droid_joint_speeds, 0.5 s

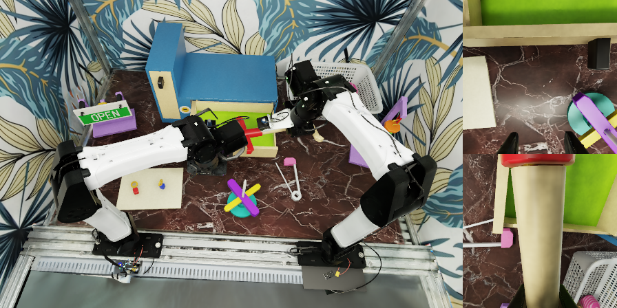R joints 26 90 89 -69 3 -80, 320 -161 206, 31 10 -95, 91 24 33, 21. L joints -60 87 78 -71 -16 -59, 195 70 162, 31 0 -95, 1 -100 0, 37. Camera -173 6 848, 52 0 -86, 4 -100 2

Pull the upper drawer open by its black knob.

[0.25, 0.55, 0.56, -0.15, 0.09, 0.44, 1.00, -0.03, -0.22, -0.22, -0.01, -0.01, -0.04, 0.59]
